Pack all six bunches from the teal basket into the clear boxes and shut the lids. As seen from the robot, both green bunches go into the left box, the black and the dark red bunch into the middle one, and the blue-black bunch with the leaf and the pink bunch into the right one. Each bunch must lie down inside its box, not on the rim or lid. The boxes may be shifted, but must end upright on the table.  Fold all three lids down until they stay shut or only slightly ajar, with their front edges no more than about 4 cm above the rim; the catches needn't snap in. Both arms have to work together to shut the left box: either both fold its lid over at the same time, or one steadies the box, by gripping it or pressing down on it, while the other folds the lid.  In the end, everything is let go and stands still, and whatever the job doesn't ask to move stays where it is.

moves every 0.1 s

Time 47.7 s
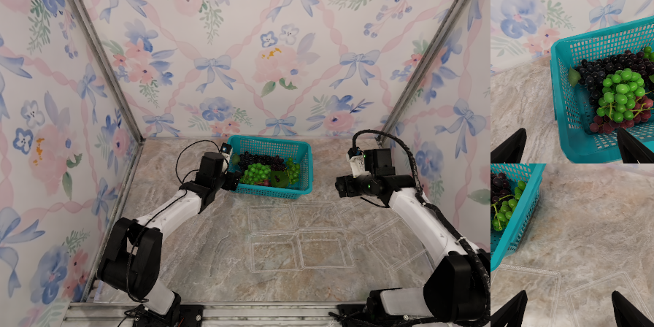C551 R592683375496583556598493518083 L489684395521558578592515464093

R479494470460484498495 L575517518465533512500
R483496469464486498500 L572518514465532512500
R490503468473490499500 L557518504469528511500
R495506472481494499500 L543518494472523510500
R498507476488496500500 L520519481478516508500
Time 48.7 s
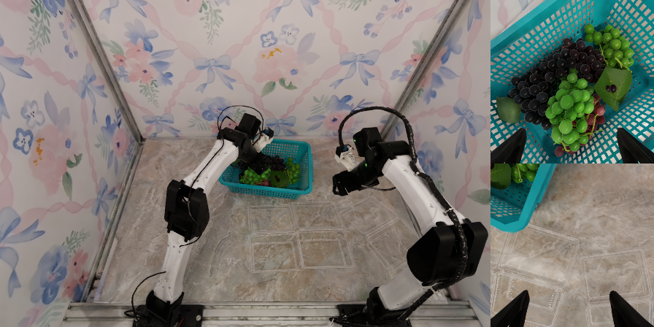C551 R587680368492597523595500532080 L516689404533586538570504428093

L502501496
L502499498
L502499501
L502501501
L501502501
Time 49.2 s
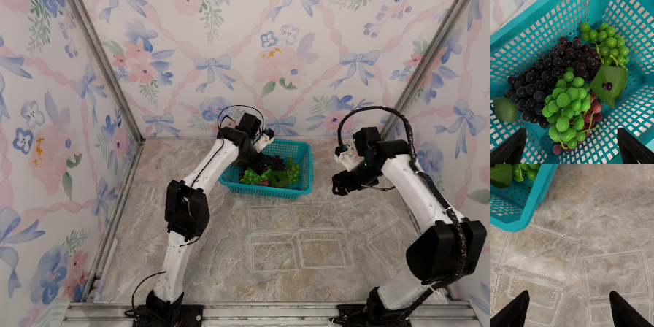C551 R587680368492597522594500533080 L516688403534587536569503427093

L500502501
hold
hold
hold
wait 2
L503513505499498501500
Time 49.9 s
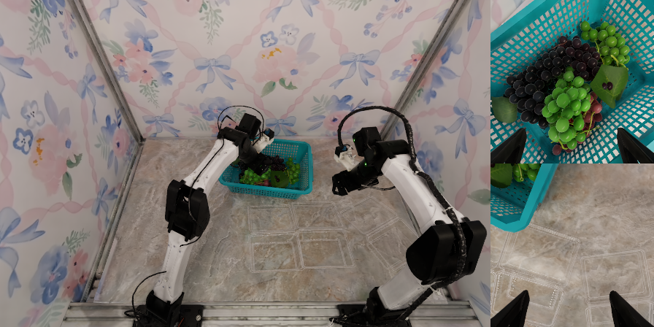C551 R587680368492597522594500533080 L516689403534587536568503427093

L506527510498497501500
L510544516496496502500
L511553519495495503500
L509547518497495502500
L506537514498495502500
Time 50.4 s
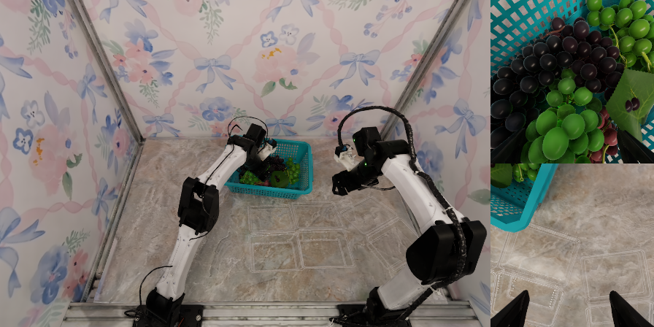C551 R587680368492597522594500533080 L520707407531590530569500428093

L503527510500495501500
L504526509500496501500
L503531508499497502500
L502537506498497502500
L500529504498497502500
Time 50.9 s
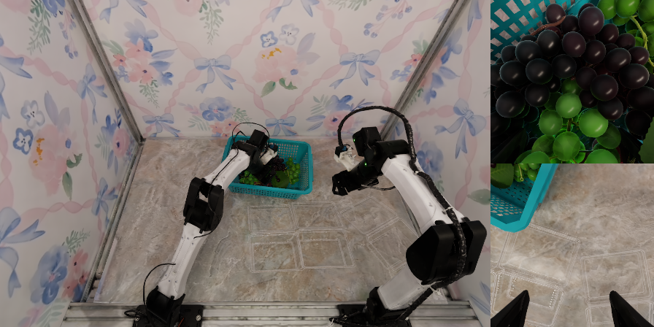C551 R587680368492597522594500533080 L522717410530590530570500429093

L498519502499497502500
L496517500498497502460
L495517499497497503460
L494516499497497503460
L492516498497497504460
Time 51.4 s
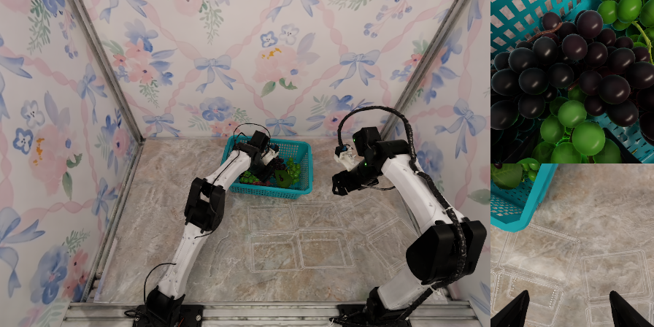C551 R587680368492597522594500533080 L524718411532590531570500429062

L492513498497498503460
L493512497497498503460
L494495496499498502490
L496478496501499501490
L496459496503499499490
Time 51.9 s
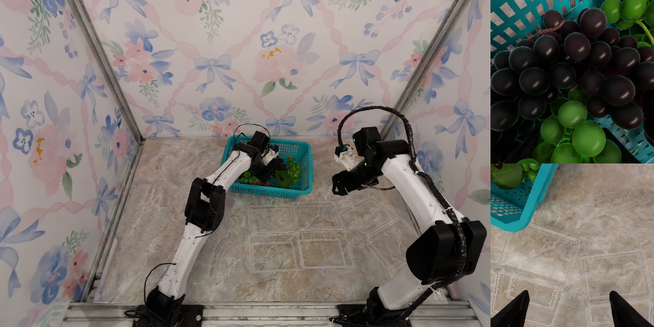C551 R587680368492597522594500533080 L524719412531590531571500429062

L496440496505499498490
L496419497509499495490
L498400498513500493490
L501380502522500488490
L504364505529501483490
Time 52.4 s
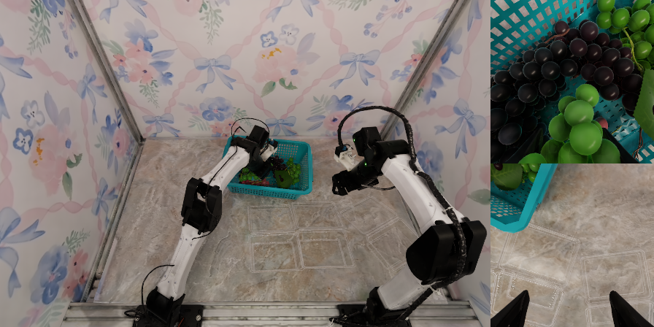C551 R587680368492597522594500533080 L521707409529589534572503431059

L506369507530501481460
L508381510530501482460
L508411511523501485460
L506438507516501489490
L505451504512502491490
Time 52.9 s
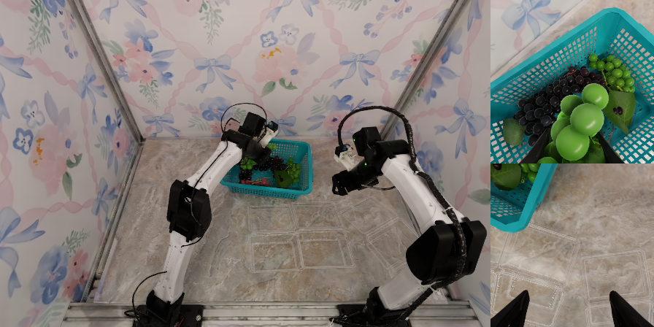C551 R587680368492597522594500533080 L522685411538578550573508432041

L504453503511502492460
L504452503511502492460
L504450503512502492460
L504452502511502492490
L502457501509501493490
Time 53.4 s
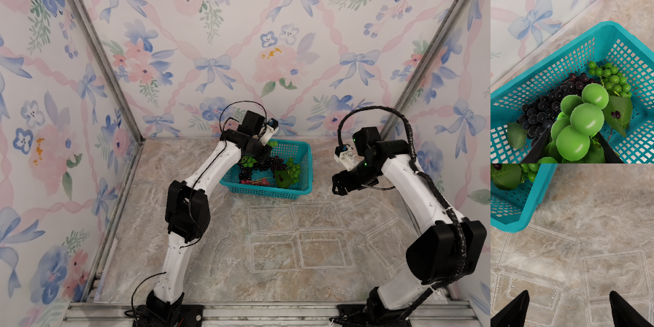C551 R587680368492597522594500533080 L523679412541574553573508432041

L501468500507501495490
L500485500503500498490
hold
L499508500
L499509500
L499509500
L499508500
L499508500
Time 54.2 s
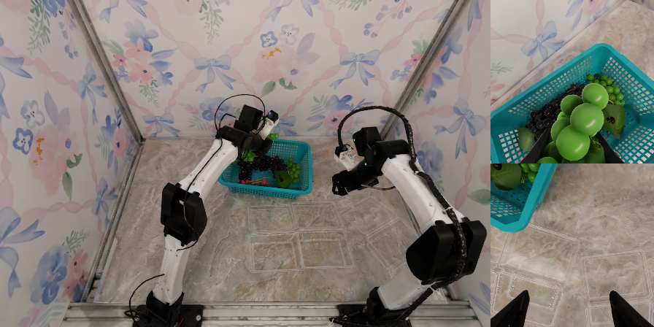C551 R587680368492597522594500533080 L523671411545569557573509432041

L500508500
L500507501
L500506502
L500505502
L500505502
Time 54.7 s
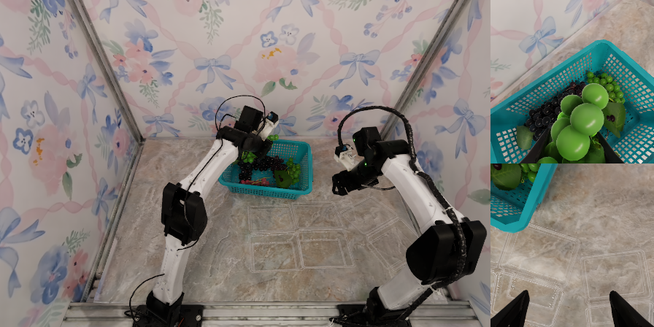C551 R587680368492597522594500533080 L523673411544570556573509432041

L500501502
L500498501
L500496501
L500497501
L500497501
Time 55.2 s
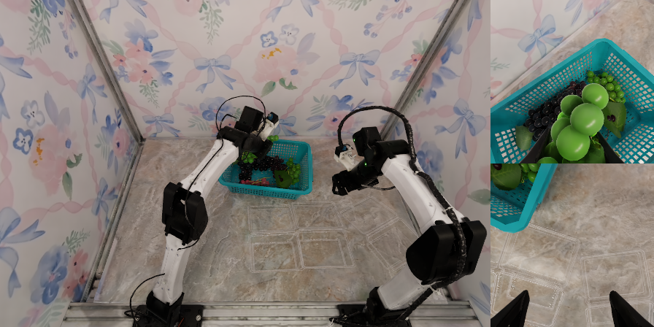C551 R587680368492597522594500533080 L523674411544570556573509432041

L500498501
hold
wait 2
R486502511502503501500 L487500488499502501490
R472504523504505502500 L474500475497504502490
R453507540508508504500 L454499455495507503490
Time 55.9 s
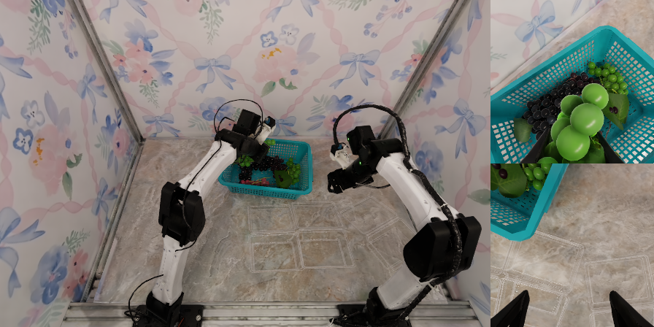C551 R582681372491597524595501532080 L518679408541575552573507432041

R443508552510511505500 L443484443497510502490
R438508559512514505500 L439473436499512501490
R438506562513516505500 L441472433500514501490
R439505561513517506500 L444482430497516502490
R441504561513518506500 L444495426493517503490
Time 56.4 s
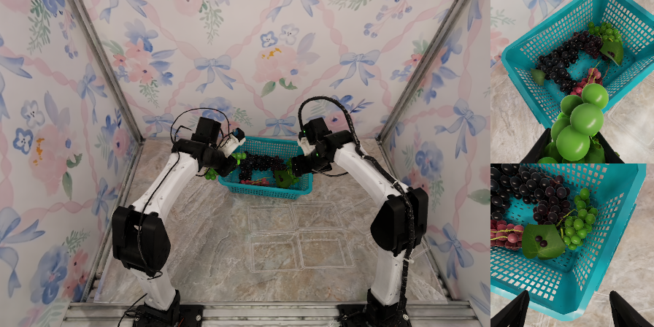C551 R557686391489593535597503524080 L493672389541578547568508427041

R452503553511516505500 L445507425491517503490
R461503544509514504500 L445514423490517503490
R481502525506511502500 L450523423490517503490
R495500512503508500500 L455529426491518502490
R503500502501506499500 L466530434492517501490
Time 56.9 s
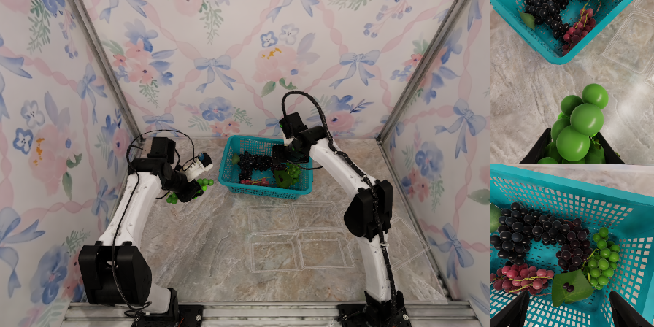C551 R541688406489588546599507512080 L463679364539585534560504420041

R503499502501504499500 L474527443493516500490
R503501501501503499500 L491515460496514498490
R503501501 L503506473498512497490
R502501500 L511500481499509496490
L512500483499507495490
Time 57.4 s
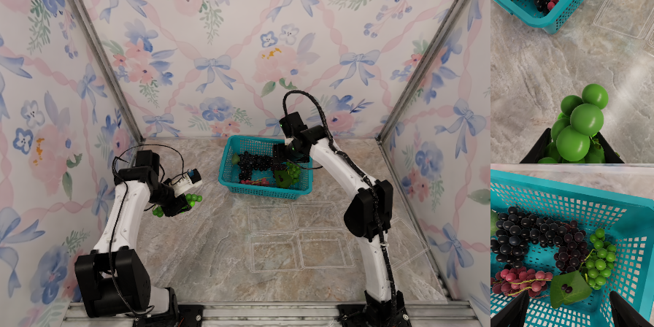C551 R542687407491588547599506509080 L456684356539588527552503415041

L511500483498505495490
L511500483498504495490
L509499486498503496490
R499498500 L506499491498502497490
R499497500 L504501496
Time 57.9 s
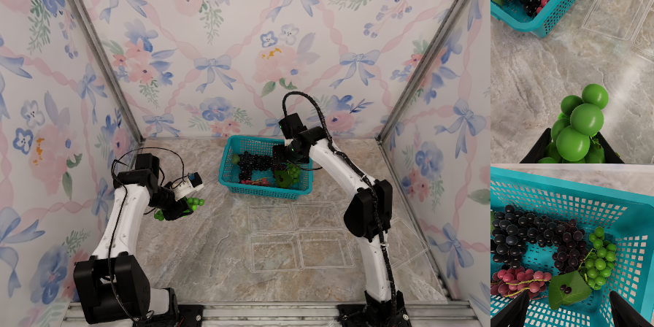C551 R542688407491588546600506508080 L459684352544586525549500413041

R499497500 L502502498
R500497500
R500498499
R500498500
R500497499
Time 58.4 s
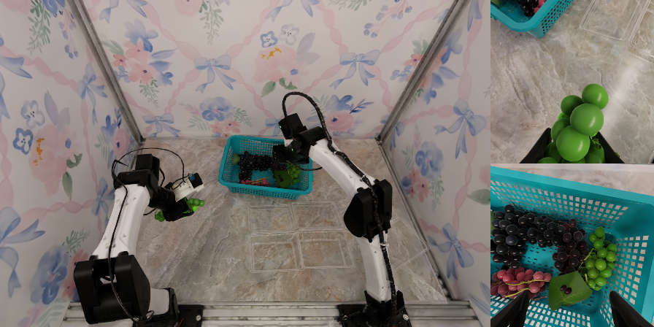C551 R542689407491588546600506508080 L459684352545586524549499413041

R500496500
R500496500
R500496500
R500496500
R500496500
R500497500
R500497500
R500497500
R500497500
R500498500
hold
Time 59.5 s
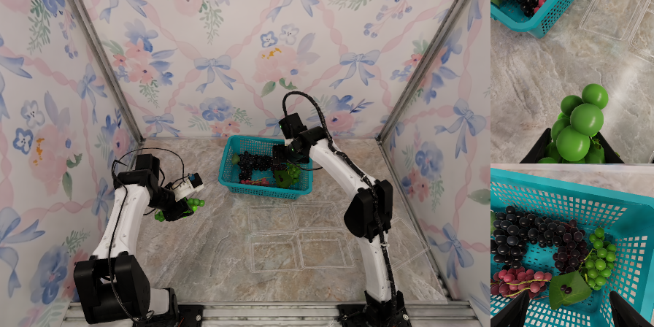C551 R542688407491588547599506508080 L459684352545586524549499413041

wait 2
R496514503498504499500
R493529506496508497500
R489551510494513496500
R487578511490517493500
R493590507488516492500
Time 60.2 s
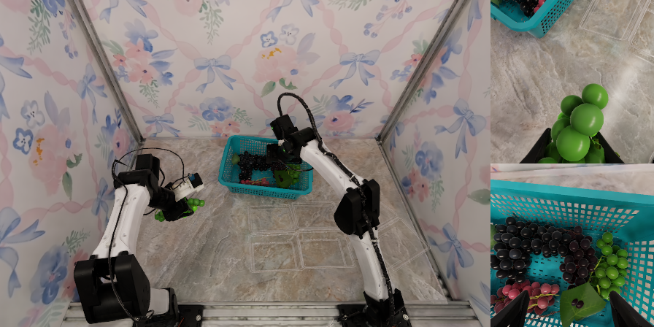C551 R537695411495588547600506499080 L459684352545586524549499413041

R499585504489514492500
R506568503493510494500
R507553507497507496500
R506551509499505497500
R506558508498503497500
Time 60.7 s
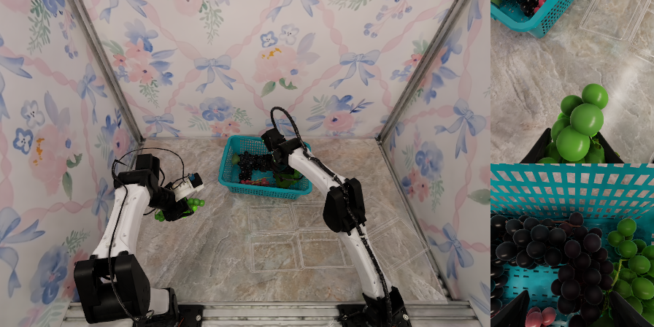C551 R536712413501590543599503490080 L459684352545586524549499413041

R506556504496502496500
R506547501496502496500
R505539500496502497460
R506534499496502497460
R505532499496502497460
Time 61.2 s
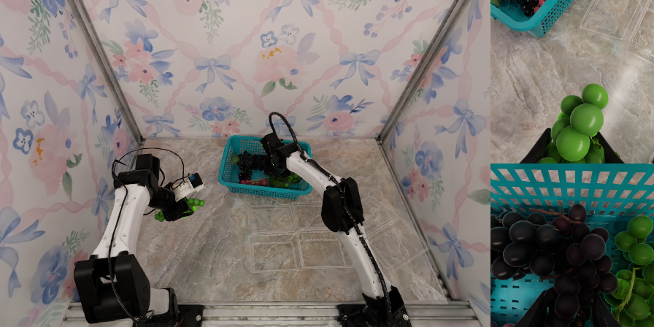C551 R536717413503590543599502490039 L459684352544586524549499413041

R505531499496501497460
R505527499496501497465
R506523498496501497468
R506523497496501497468
R505522496496501498468
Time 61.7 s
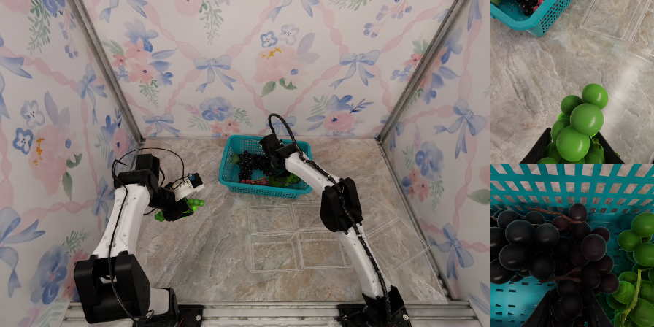C551 R536719414503590544599502489032 L459684352544586524549499413041

R505506495497501499490
R505489496499501500490
R505470496501501501490
R505452496503501502490
R507433492505500502490
R508414489507500503490
R511395481510500505490
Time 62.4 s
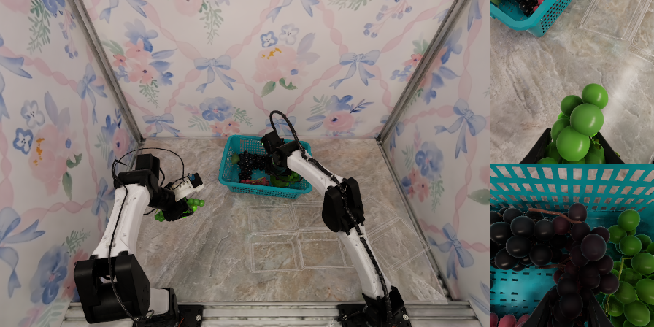C551 R537712412504590543599501489032 L459684352544586524549499413041

R514382476513500506490
R514389474512500506490
R513405474510500505490
R510439481506501502490
R507465486
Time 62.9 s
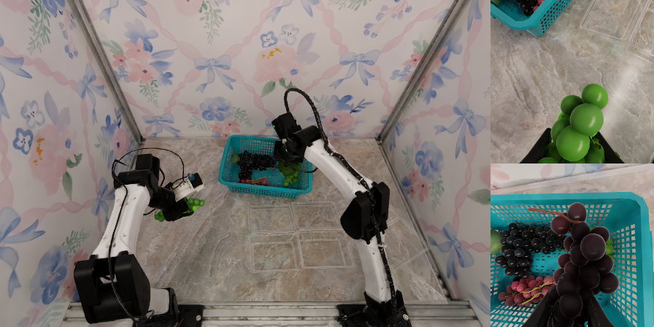C551 R541684406499586552599508489032 L459684352544586524549499413041

R505477490
R504475494504500501490
R504474496505500501490
R503474496505500501490
R503474496505500501490
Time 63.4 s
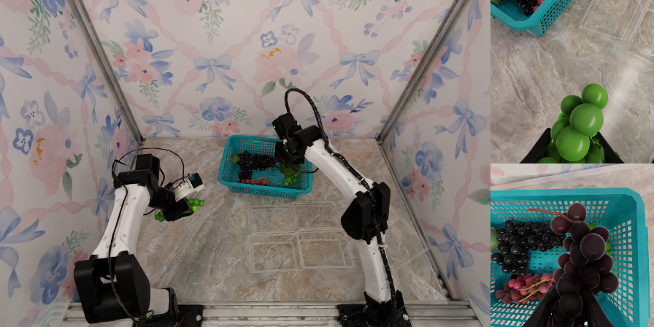C551 R541683405500586551599507488032 L459684352544586524549499413041

R503477497504500501490
R502484498
R500494499
hold
R499502501
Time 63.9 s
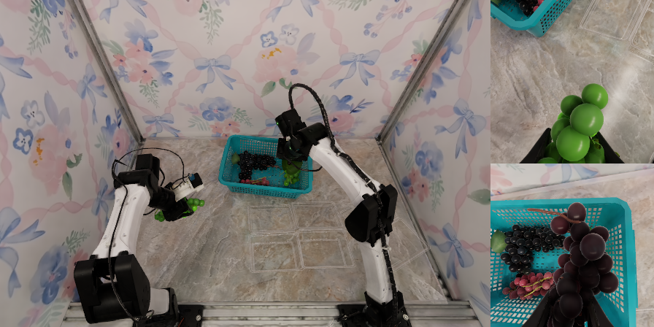C551 R543677404499584554599508488032 L459684352544586524549499413041

R498502502
R498502502
R498502502
R498503501
R498504501
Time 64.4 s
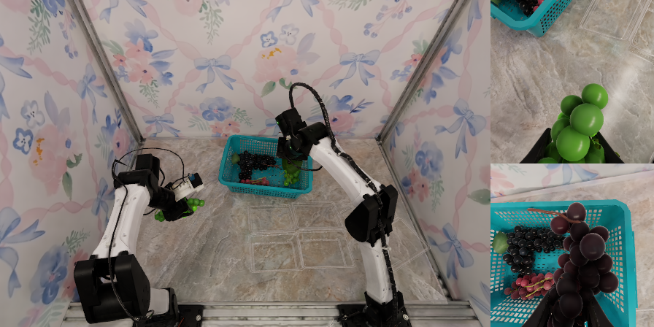C551 R542676404499584554599509488032 L459684352544586524549499413041

R499505501
R499505500
R499505500
R499505500
R499505500
R499505500
R499504500
R499503500
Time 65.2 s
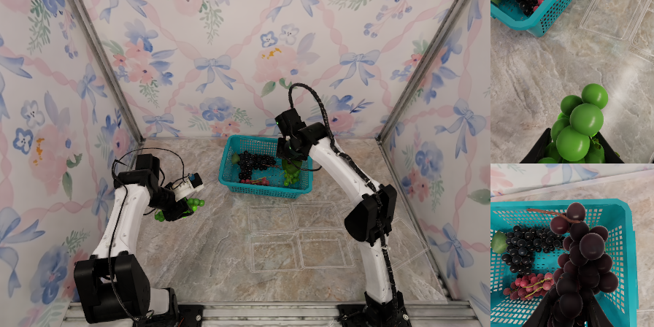C551 R542677404499584554599508488032 L459684352544586524549499413041

hold
hold
R504501491501492498490
R508501481502485495490
R516496464505471491490
R519476457511460492490
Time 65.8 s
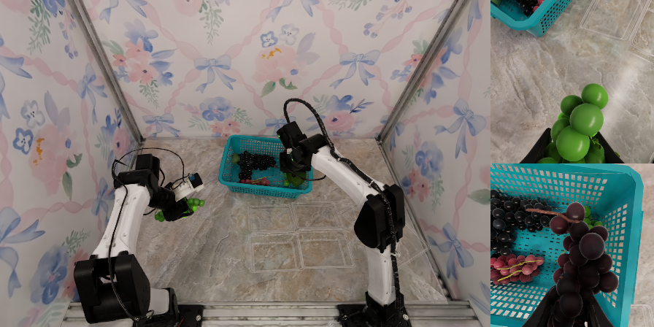C551 R545687397501588547600499499032 L459684352544586524549499413041

R521462450517448492490
R521459449519441492490
R522467446519436489490
R521476443517433486490
R520484438516431484490
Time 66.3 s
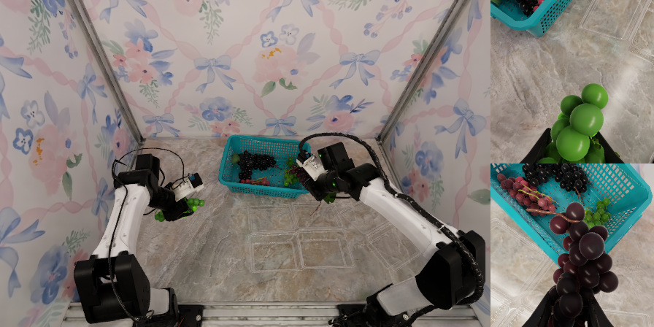C551 R559680372480584551578483560032 L459684352544586524549499413041

R520488433514429483490
R520499431512433484490
R519510428509438485490
R515535435505453490490
R510551443502467494490
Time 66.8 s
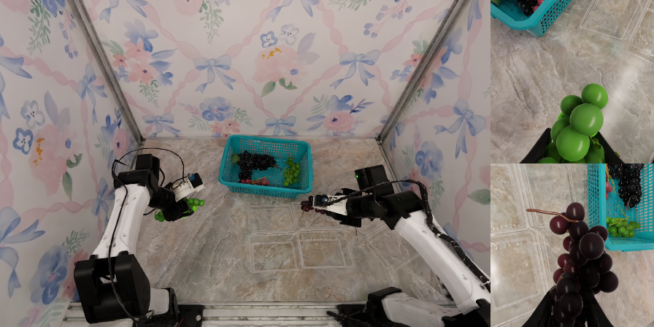C551 R571684346464584539512462592032 L459684352544586524549499413041

R506560454501479499490
R504556468503487502490
R500543485505492505490
R496534496507495506490
R493528504507496506490
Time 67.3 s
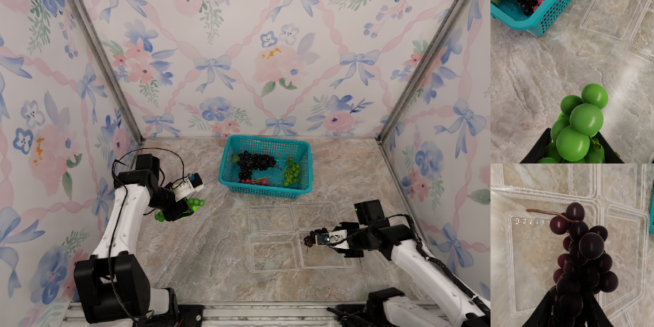C551 R575709333463587532499465594032 L459684352544586524549499413041

R492527506506497506490
R492515506505497506490
R492503505505498506490
R493493503505498506540
R493492499503498506540
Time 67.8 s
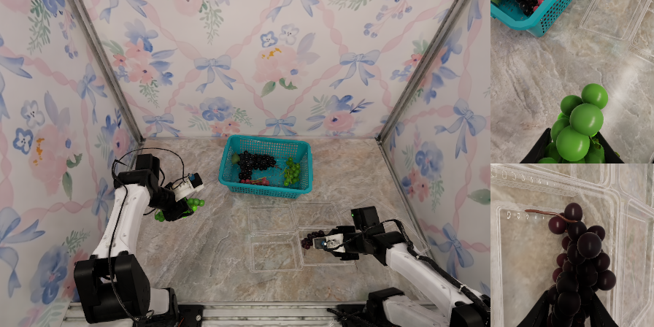C551 R575715335462585535498461592053 L459684352544586524549499413041

R494491493501498505540
R495491489500498505511
R495488488499498504506
R496486489497498504500
R496471490496498504500
